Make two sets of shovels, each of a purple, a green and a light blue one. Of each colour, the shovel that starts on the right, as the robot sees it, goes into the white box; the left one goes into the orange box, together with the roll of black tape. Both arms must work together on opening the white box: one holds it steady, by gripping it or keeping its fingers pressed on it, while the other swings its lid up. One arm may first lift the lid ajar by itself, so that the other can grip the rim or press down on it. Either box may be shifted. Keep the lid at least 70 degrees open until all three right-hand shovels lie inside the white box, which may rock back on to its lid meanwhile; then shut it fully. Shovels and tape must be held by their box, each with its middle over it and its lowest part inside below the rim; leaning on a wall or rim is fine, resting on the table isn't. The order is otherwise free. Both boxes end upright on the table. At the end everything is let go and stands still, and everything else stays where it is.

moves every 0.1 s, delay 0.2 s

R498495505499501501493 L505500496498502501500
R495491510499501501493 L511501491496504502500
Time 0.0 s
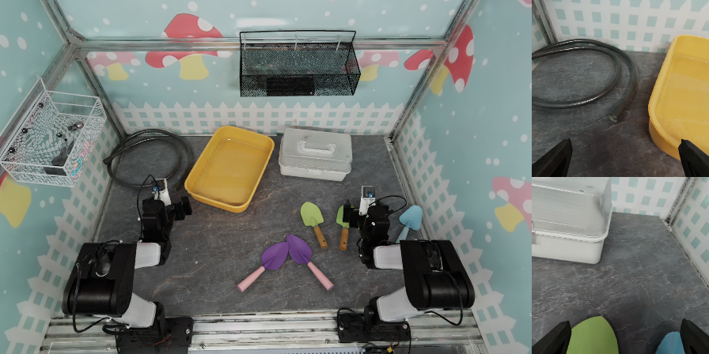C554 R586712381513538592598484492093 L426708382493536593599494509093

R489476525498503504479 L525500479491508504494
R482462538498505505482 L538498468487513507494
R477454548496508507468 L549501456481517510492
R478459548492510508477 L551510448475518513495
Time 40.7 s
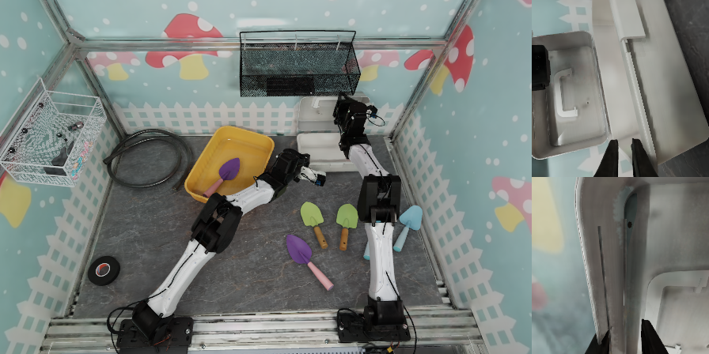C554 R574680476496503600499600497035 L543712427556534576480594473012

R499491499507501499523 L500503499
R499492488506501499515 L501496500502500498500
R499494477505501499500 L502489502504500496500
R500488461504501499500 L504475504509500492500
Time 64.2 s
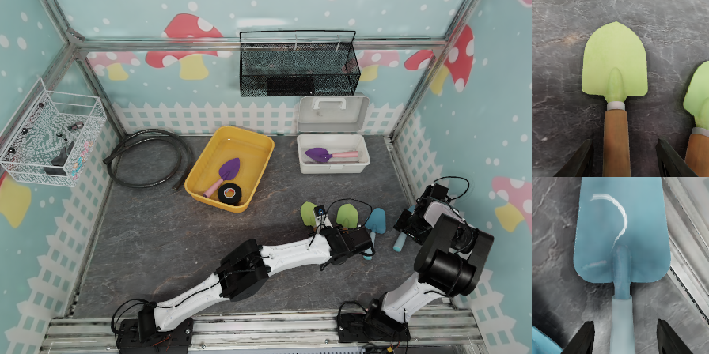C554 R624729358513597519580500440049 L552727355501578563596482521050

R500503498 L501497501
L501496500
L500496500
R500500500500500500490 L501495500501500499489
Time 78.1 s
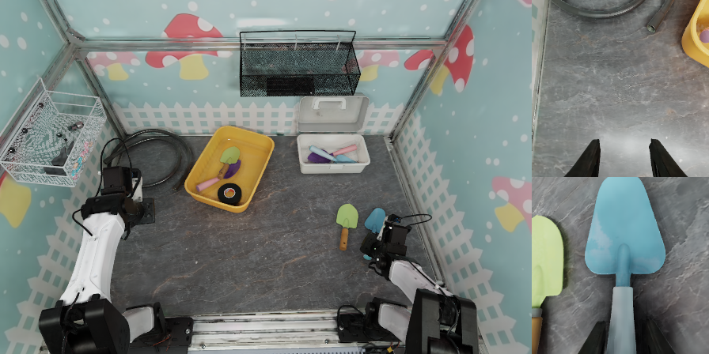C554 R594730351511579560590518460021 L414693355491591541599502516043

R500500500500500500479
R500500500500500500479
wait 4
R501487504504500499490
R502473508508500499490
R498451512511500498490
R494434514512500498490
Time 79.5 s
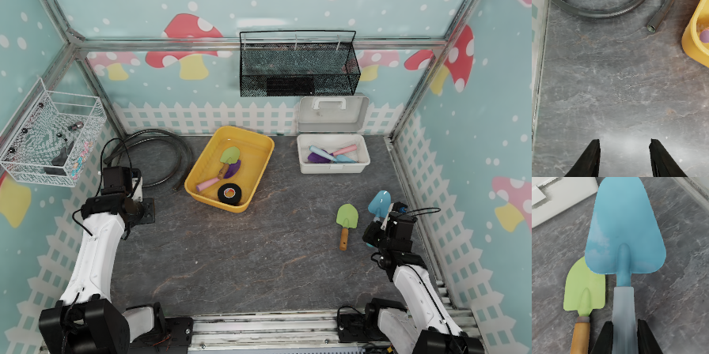C554 R587710358509571570591522466021 L414693355491591541599502516043

R434493538499506502490
R429475553511508503490
R427469559516509504490
R427469559516509505490
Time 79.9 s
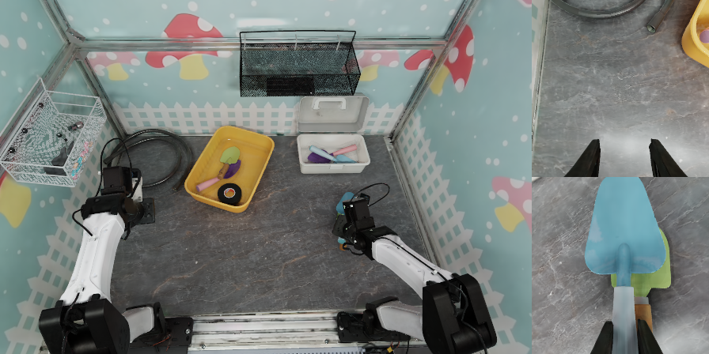C554 R562717364504582557593518468021 L414693355491591541599502516043

R429472556515509506490
R430473554513508506490
R433475552512506505490
R434477551510505504490
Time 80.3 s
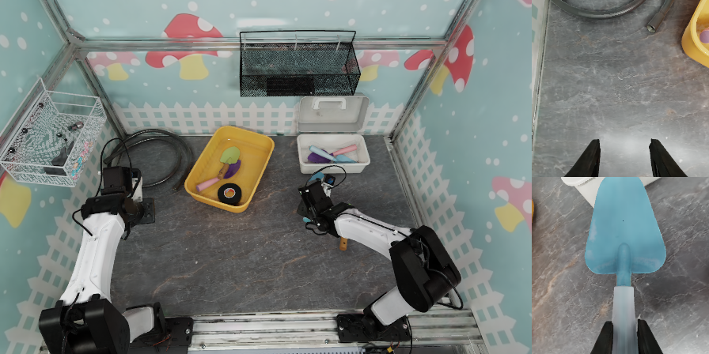C554 R536712381500575566591526469021 L414693355491591541599502516043

R437479548509504502490
R438481546508504501490
R438483544507503501490
R439485542506502500490
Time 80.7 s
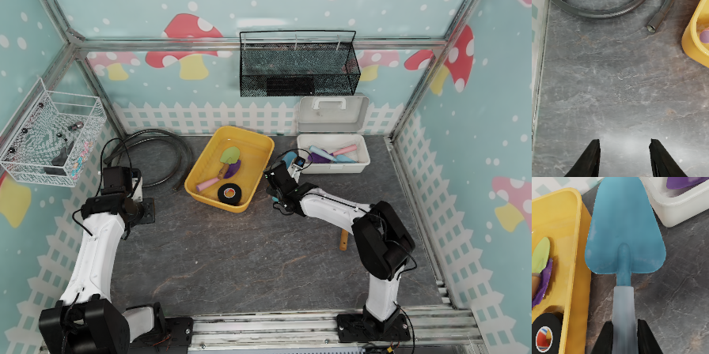C554 R511707398496569572589535471021 L414693355491591541599502516043

R443489540505502499490
R447493536504502499490
R462507526502502497490
R475519517500503496490
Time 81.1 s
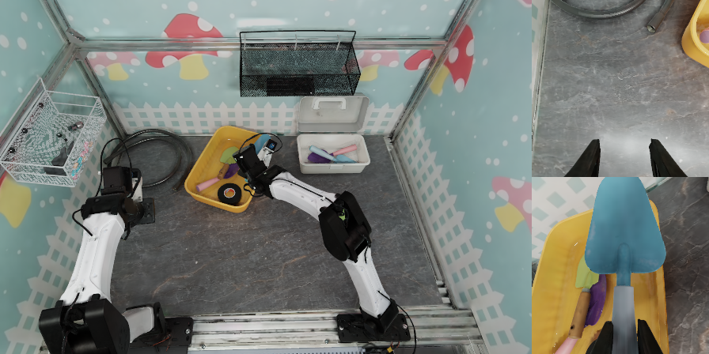C554 R488703413492563577587542475021 L414693355491591541599502516043

R489532509499503495490
R495536507499503495490
R498537505500502496490
R495532508502502498490
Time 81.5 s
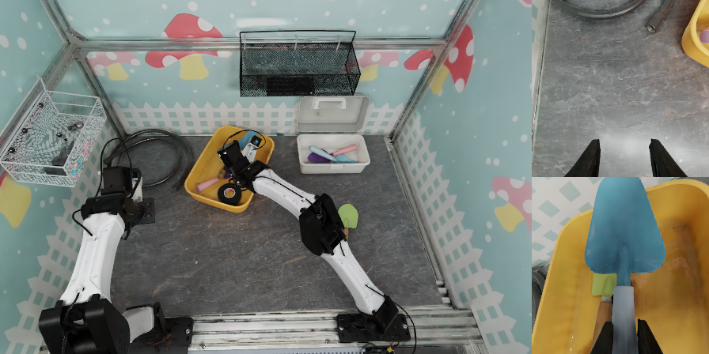C554 R481713418493564576588540474021 L414693355491591541599502516043

R494523509504502500490
R494518509504502500490
R496506508505502501490
R497500506504502500490
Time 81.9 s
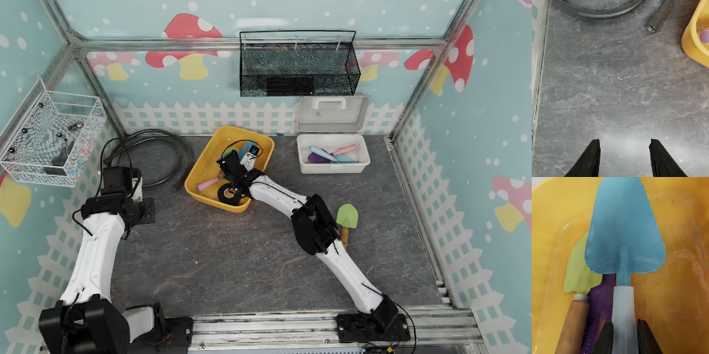C554 R480724419494566575589538474021 L414693355491591541599502516043

R499501504503502499522
R500501503502502499522
R500501502502502499519
R501500502502502498500
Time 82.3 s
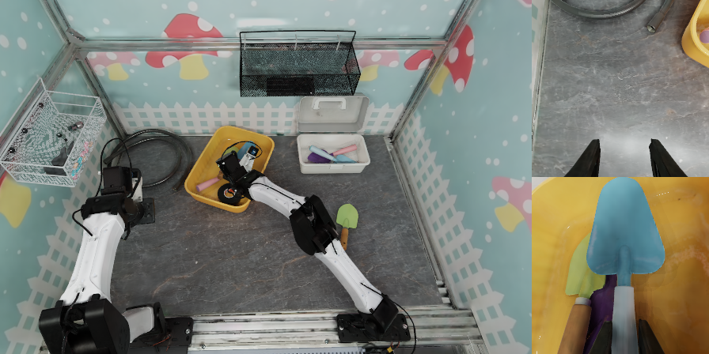C554 R479724420493564576588540474042 L414693355491591541599502516043

hold
hold
hold
R499501498
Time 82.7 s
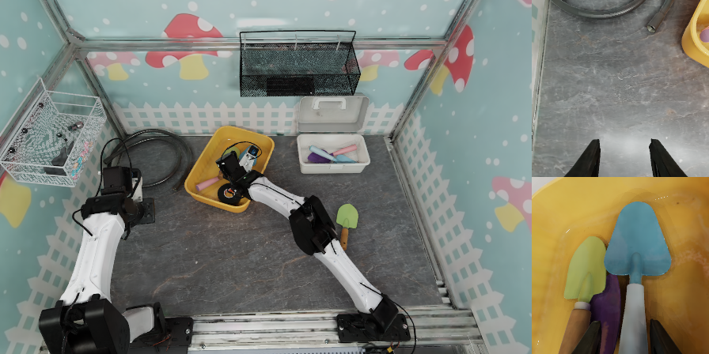C554 R480724421495563578588540473042 L414693355491591541599502516043

R499502498
R499502498
hold
hold
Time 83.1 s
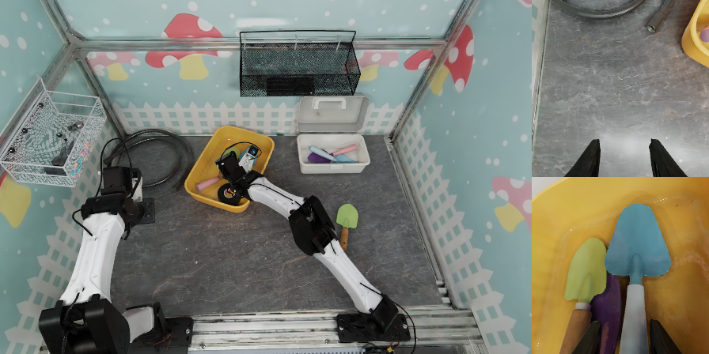C554 R480724421496562578588539473042 L414693355491591541599502516043

hold
R501492500500500501500
R501484499
R501461498502500503500
R501437498504500505500
R506417493504500505500
R509399489505500506500
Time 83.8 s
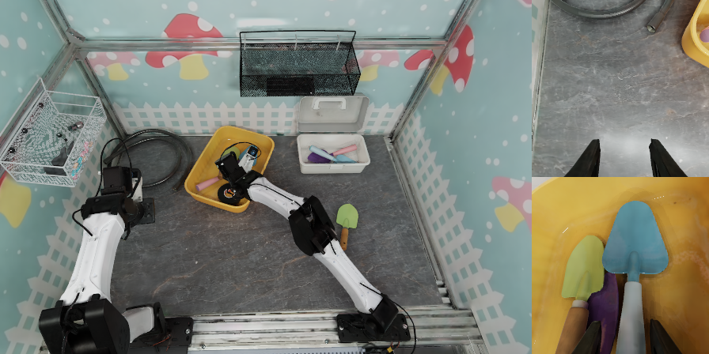C554 R480724420497564577589537473042 L414693355491591541599502516043

R528414472499499502500
R546440457491499497500
R563477446483498494500
R568500446478496496500
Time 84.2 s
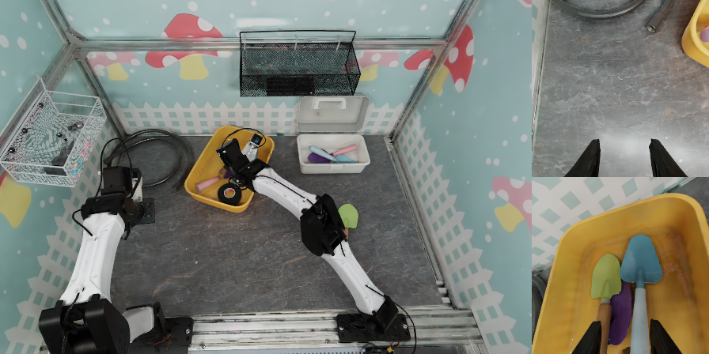C554 R487701414496564577588538473042 L414693355491591541599502516043

R570513448476496498505
R570511452476495501505
R568506450477494502505
R565503446477493503500
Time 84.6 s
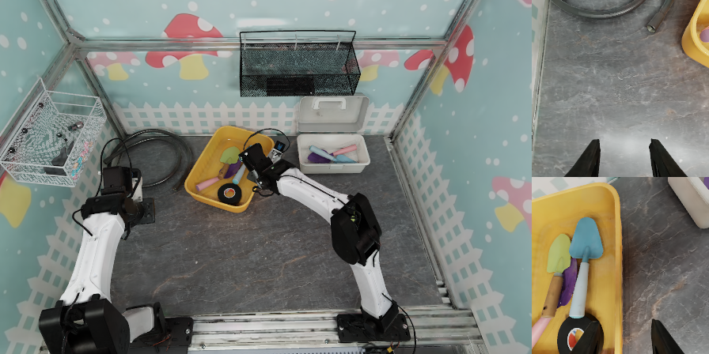C554 R509704398501580560591524466046 L414693355491591541599502516043

R563503443478492502500
R562505442477492502500
R562507440477492501500
R563508438477492501500
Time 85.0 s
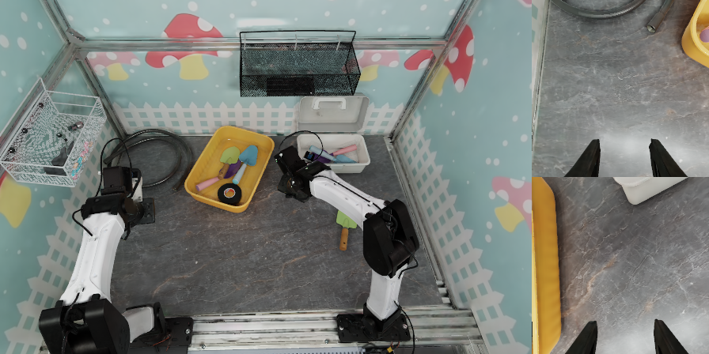C554 R532706384500591542592516464049 L414693355491591541599502516043

R563508436476492501505
R563508435476492501505
R557507438477492501500
R553507439478491501500
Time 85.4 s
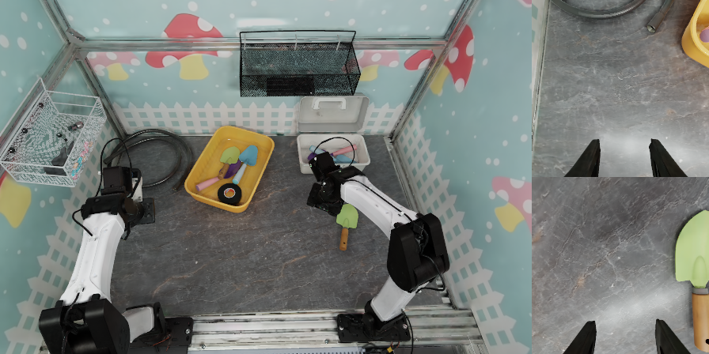C554 R554709369501598521593507463053 L414693355491591541599502516043

R537505450483492502500
R525502459487492503500
R510500471491493503500
R502498479494495504500
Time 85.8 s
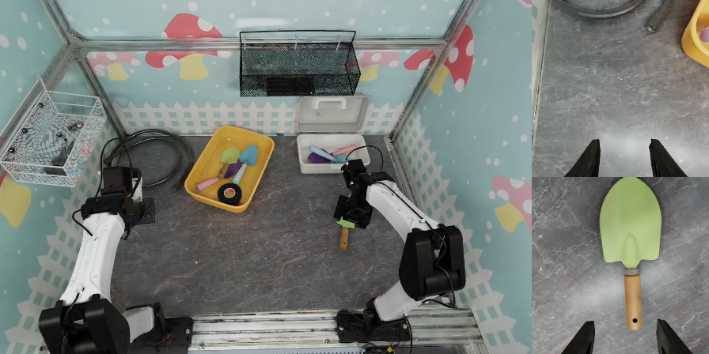C554 R571711358503600505594499465053 L414693355491591541599502516043

R498498483496497504500
R498498485497499504500
R498498486498499503500
R498498486498500503500
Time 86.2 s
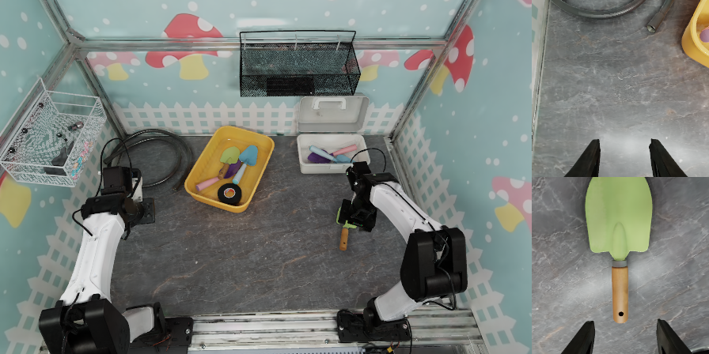C554 R572711356503600502595498469053 L414693355491591541599502516043

R498498488498500503500
R499498493
R499500496
hold
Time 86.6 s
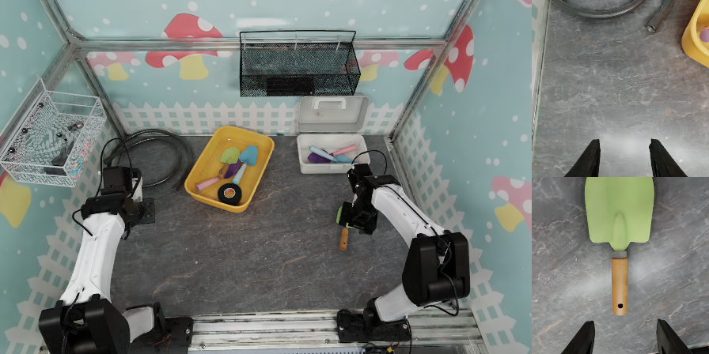C554 R571711353500600501595500470053 L414693355491591541599502516043

hold
hold
hold
hold
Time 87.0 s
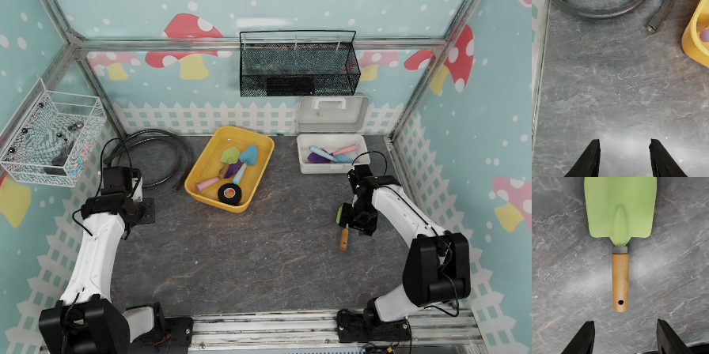C554 R571711352500600500595500470053 L414693355491591541599502516043

R501506501
R500513502
R500526503
R500536506
R499540508
R499540511
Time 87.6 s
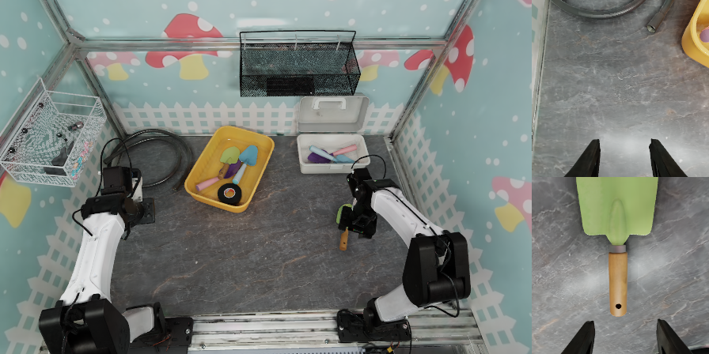C554 R571716350500600499595500470053 L414693355491591541599502516043

R499532513503500500500
R499527513504500500500
R499517511503500500500
R499511509
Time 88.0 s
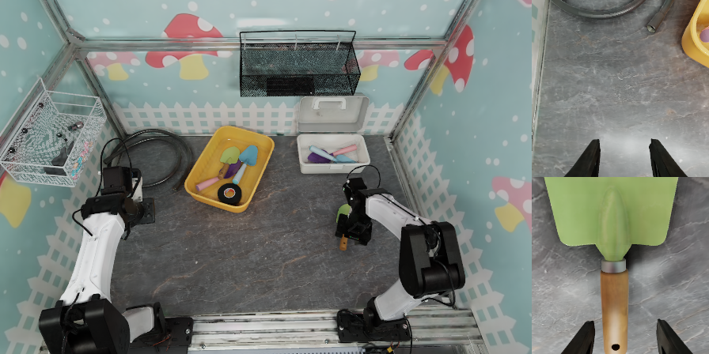C554 R571727351500600498595499470053 L414693355491591541599502516043

R499506507
R499506505
R500506504
R500506503500501500491
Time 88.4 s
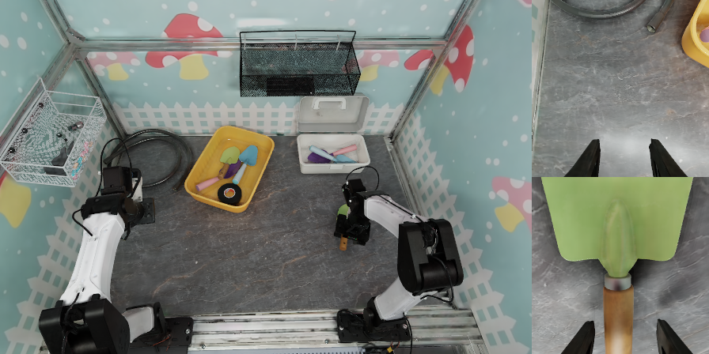C554 R571728352500600500595500470053 L414693355491591541599502516043

R500504502500501500491
R500502502500500500494
hold
hold
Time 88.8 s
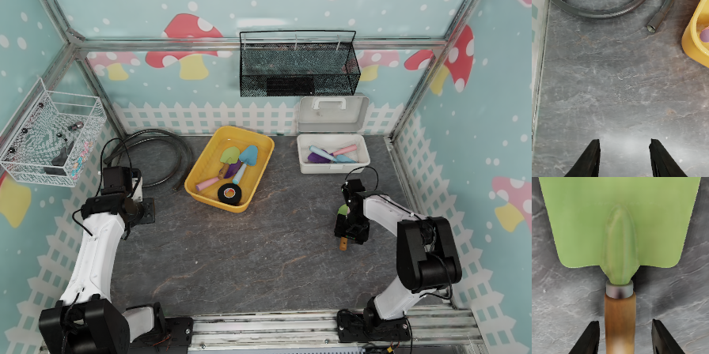C554 R571729353500600501595500470044 L414693355491591541599502516043

hold
R500499500500500500490
R500499500500500500490
R500499500500500500495
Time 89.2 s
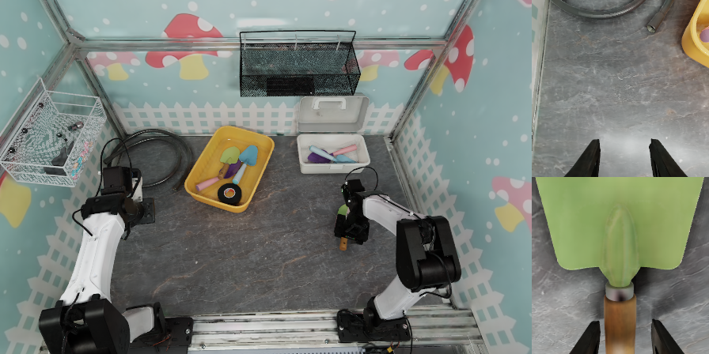C554 R571730353500600500595500470039 L414693355491591541599502516043

hold
hold
hold
R500499500500500500465
R500499500500500500465
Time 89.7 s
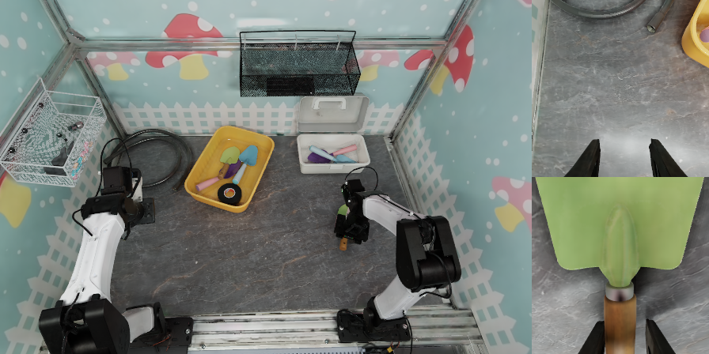C554 R571730353500600500595500470035 L414693355491591541599502516043

R500499500500500500479
R500499500500500500479
R500499500500500500479
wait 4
R499492505502500500490
R499485509504500501490
R498466516508500501490
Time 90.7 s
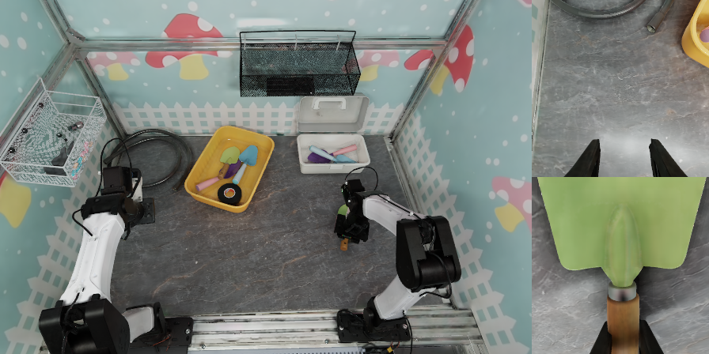C554 R571730353500600500595500470022 L414693355491591541599502516043

R497449522511500501490
R496436526510502502490
R496434525507504503490
R496443528503510506490
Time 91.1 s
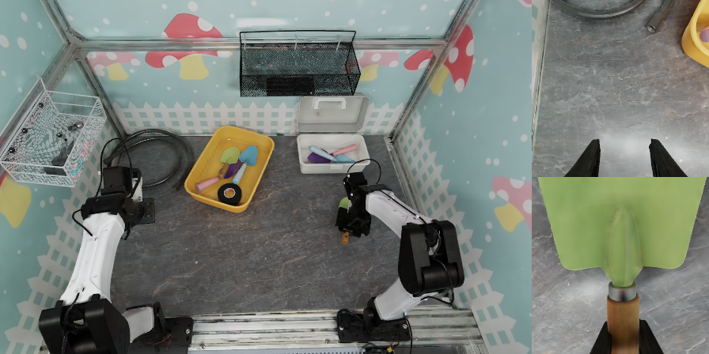C554 R570717359499600508595504470022 L414693355491591541599502516043

R495452531501516508490
R493462542500524513490
R489467550502531517490
R487474559504536520490
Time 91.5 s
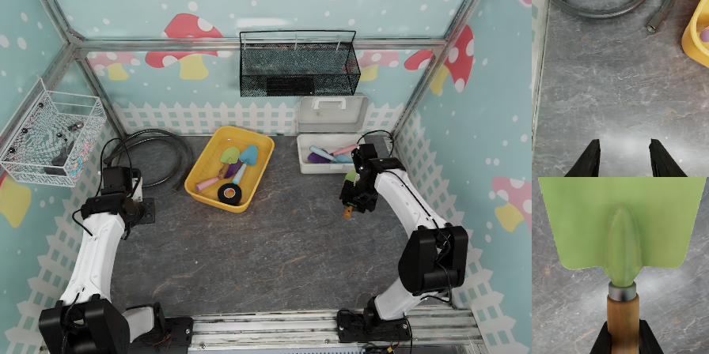C554 R569698372493599515590512459022 L414693355491591541599502516043

R485479565505539522490
R483491574507540522490
R483500580508541523490
R484510584510538521490
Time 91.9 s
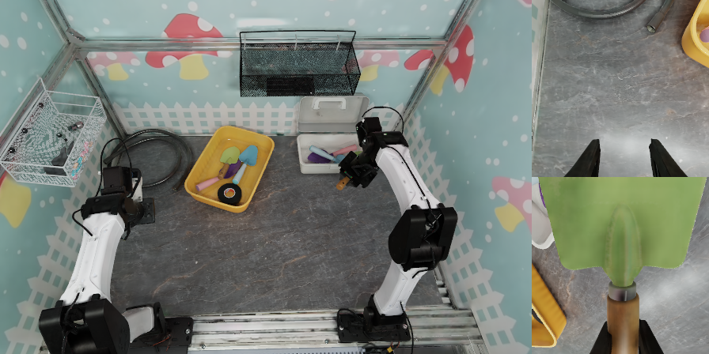C554 R565691392482595524566530431022 L414693355491591541599502516043

R485514588513536519490
R486516589515534517490
R487517590516532517490
R487517580515528514490
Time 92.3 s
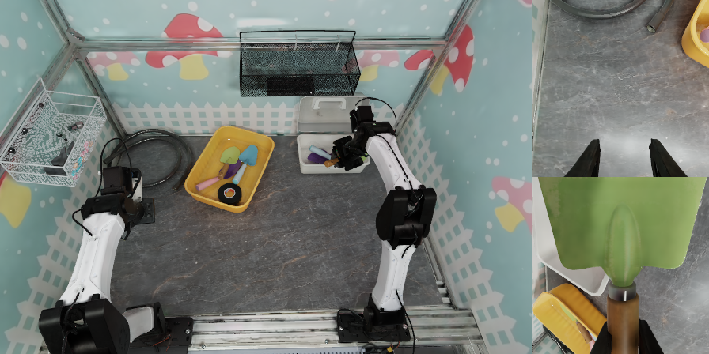C554 R562698415478591536530542414022 L414693355491591541599502516043

R487517569515523512490
R489519552512516508490
R492519543510510504490
R495521536509506502490
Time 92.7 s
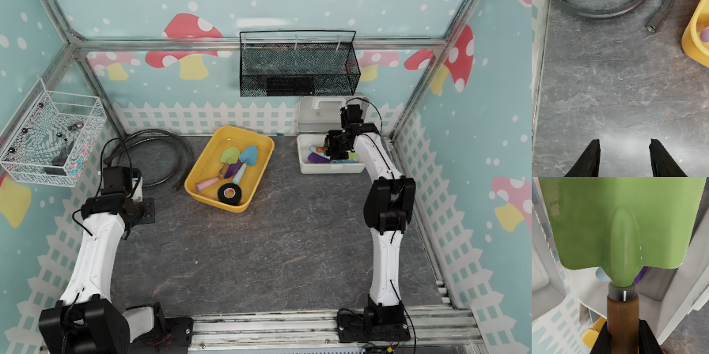C554 R559708433477585547504549413022 L414693355491591541599502516043

R496523531509503500490
R496522525508502499490
R496520522507501499490
R496513518506501499490
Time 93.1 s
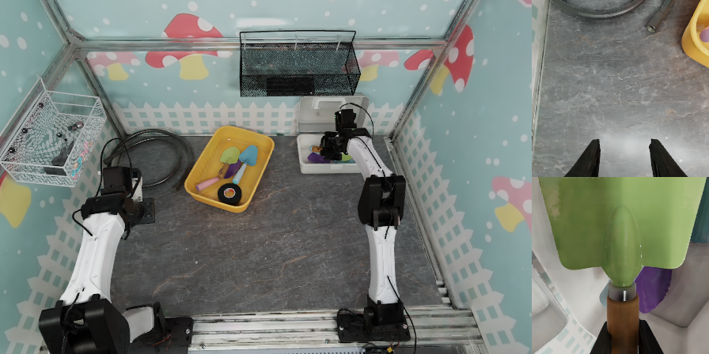C554 R558716439477583550499552414022 L414693355491591541599502516043

R496507515506501499490
R496503512505500499522
R496503512505500499522
R496503511505500499519
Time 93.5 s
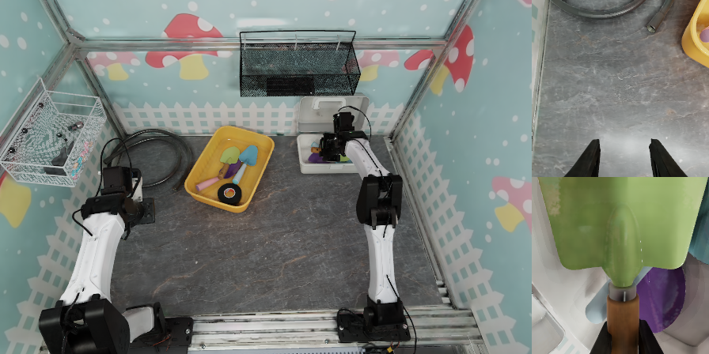C554 R558719441478583552498553415024 L414693355491591541599502516043

R496503511505500499500
R496501509504500499500
R498501506503500499500
R500500504
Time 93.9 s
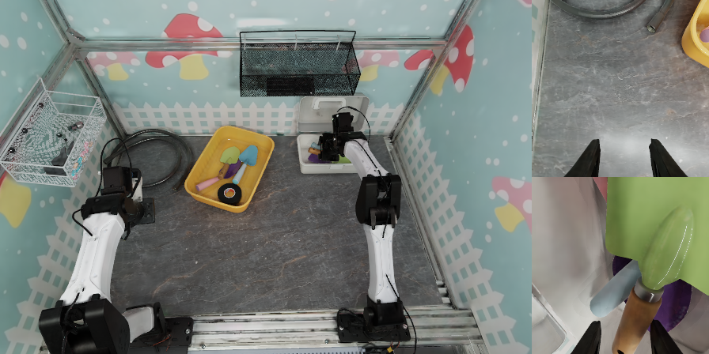C554 R557720443478581554499555416043 L414693355491591541599502516043

R502498502
R502499501
R502499500
hold
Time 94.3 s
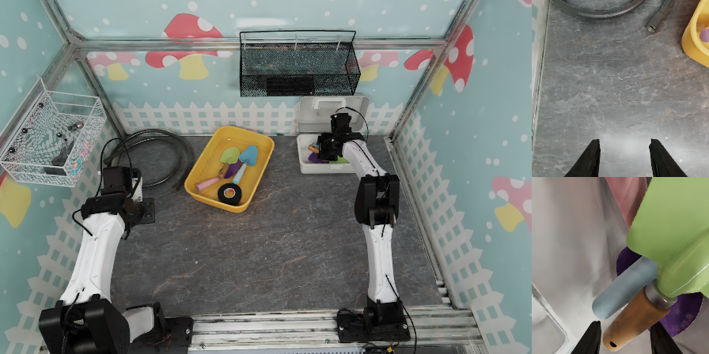C554 R557720444478581555499556417043 L414693355491591541599502516043

R502499500
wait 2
R501492498
R502486496501500500500
R502467490502500500500
R503448484504500500500
R505429482506500501500
R505416482507500501500
R511449473504501499513
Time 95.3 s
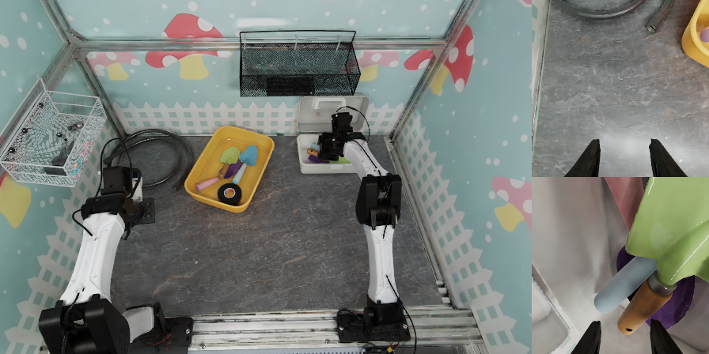C554 R557713442479580557499558418043 L414693355491591541599502516043

R515489462499502497513
R522496492514505495518
R526480534535507494511
R530450566554509493517
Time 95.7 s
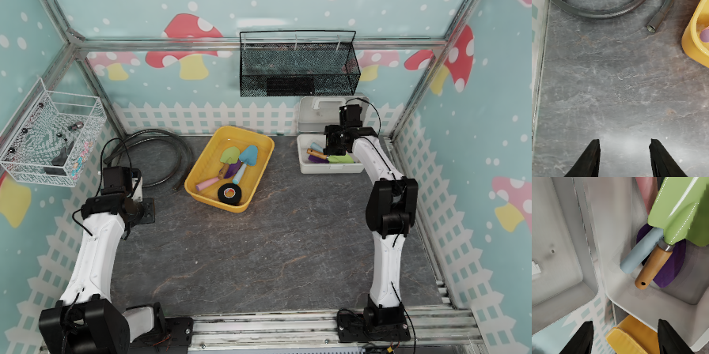C554 R561704433482578560498561421061 L414693355491591541599502516043

R532426575564509493512
R529420567562509493514
R526430554556508493508
R517456540537505495500
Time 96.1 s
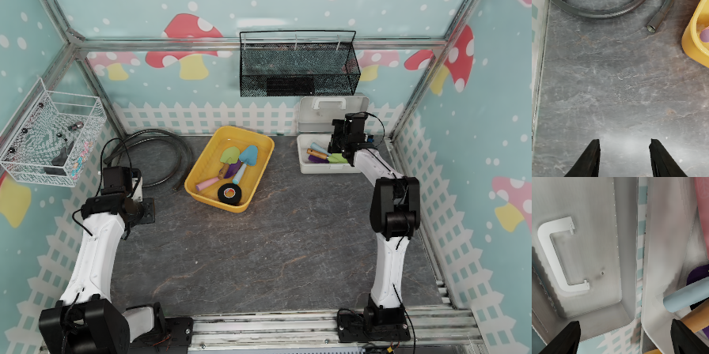C554 R570692453493538592497592461081 L414693355491591541599502516043

R509469533523502496500
R504473530514500497500
R501479527509499498500
R500492523504499498500
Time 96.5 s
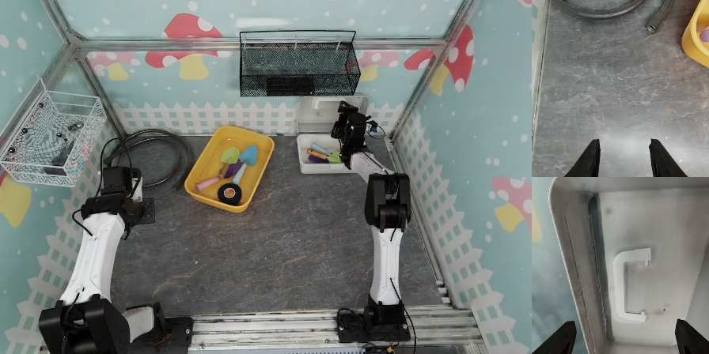C554 R574684466499511599498599489085 L414693355491591541599502516043

R500506520
R500514512496499498500
R500515506495498498500
R500512501496498499460
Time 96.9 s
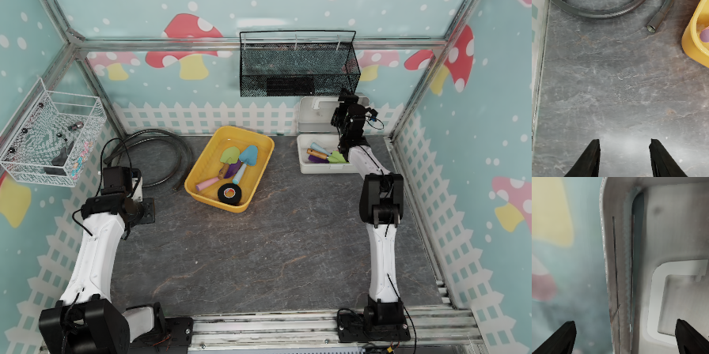C554 R574680473500503600498600497085 L414693355491591541599502516043

R500508501497498499460
R500506501498498499461
R499506501498498499480
R499505501498498499490
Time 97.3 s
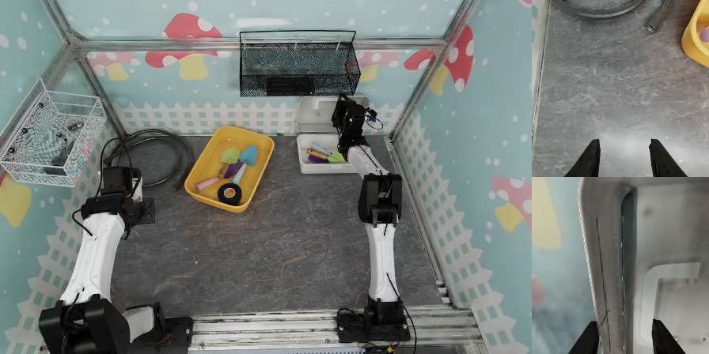C554 R574681473500505600498600495036 L414693355491591541599502516043

R499510500497498499500
R499510500497499499500
R499510500497499499500
R499510500
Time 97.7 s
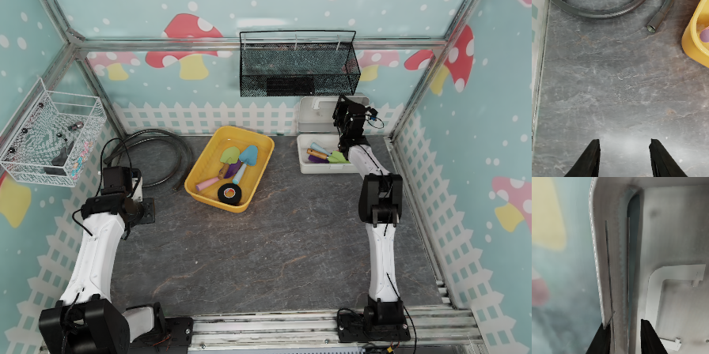C554 R574680473499505600499600495026 L414693355491591541599502516043

R499509500
R499509500
R499509500
R499509500
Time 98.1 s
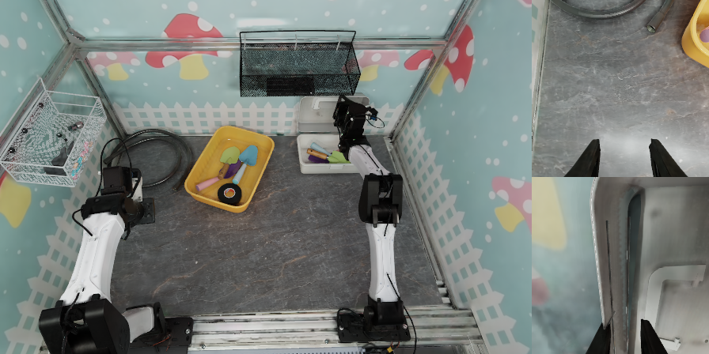C554 R574680473499505600500600495026 L414693355491591541599502516043

R499509500
R499509500
R499508500
R499508500
R499508500
R500508500
R500508500
R500507500
R500507500
R500506500
R500506500
R500506500
R500505500
R500506500
R500505500
R500503494500500500500
R500500487
R500497477502500500500
R500494469502500501500
R501494465503501501500
R501494464505501501500
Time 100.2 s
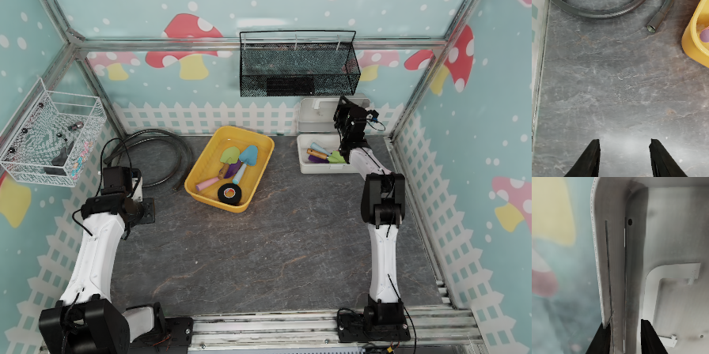C554 R574679468499501600500600499027 L414693355491591541599502516043

R501496463507501501500
R501496463508501501500
R501498463508501501500
R501499463508501501500
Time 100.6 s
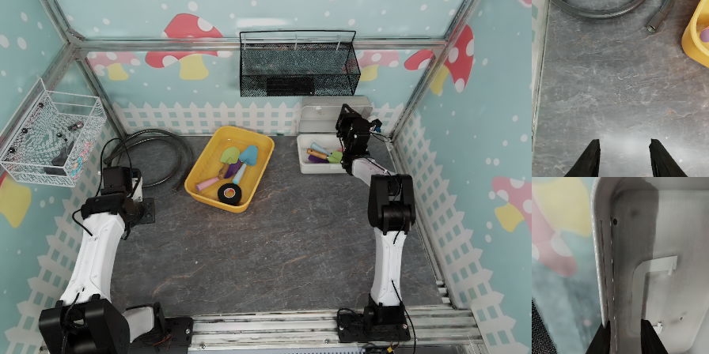C554 R575679456499496600500600504027 L414693355491591541599502516043

R501502463509501501500
R500503464509501501500
R500502469509501501500
R499499474508501501500
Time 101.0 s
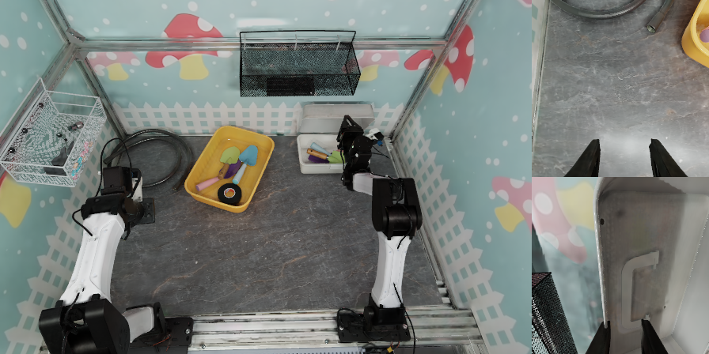C554 R575682445498488599500599512027 L414693355491591541599502516043

R499491484507501501500
R499480491508501501500
R499467496511501501500
R499459497513501501500
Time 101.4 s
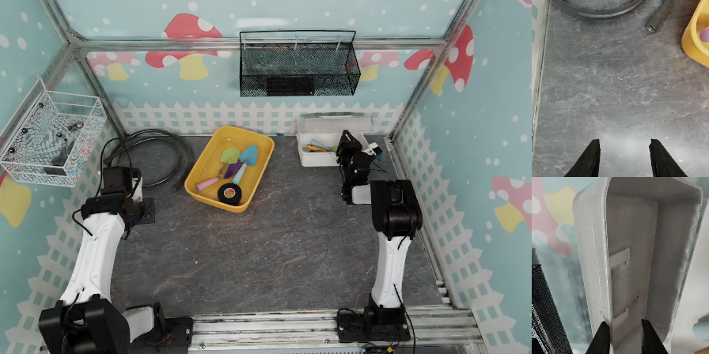C554 R575693439498495600500600505027 L414693355491591541599502516043

R498454497515501501500
R498451497516501501500
R498450497516501501500
R498451497516500501500
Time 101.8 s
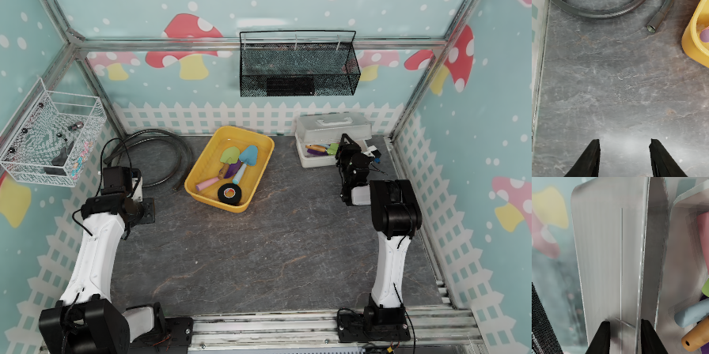C554 R576696439499498600500600502027 L414693355491591541599502516043

R499452497516500501500
R499453497516500501500
R499456497515500500500
R500463498512500500500
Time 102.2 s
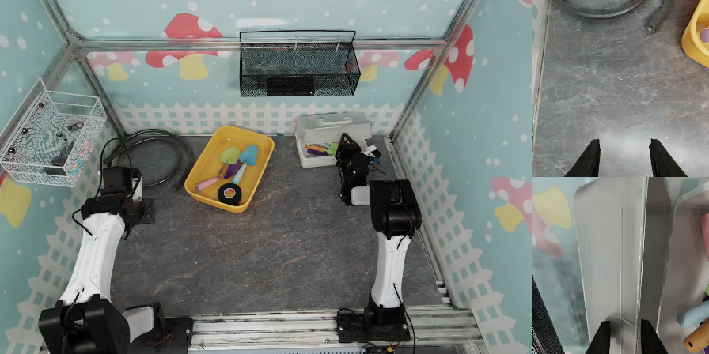C554 R575693439499495600500600505027 L414693355491591541599502516043

R501474499509500500500
R501491500504500500500
R501510501
R501520502494500500500
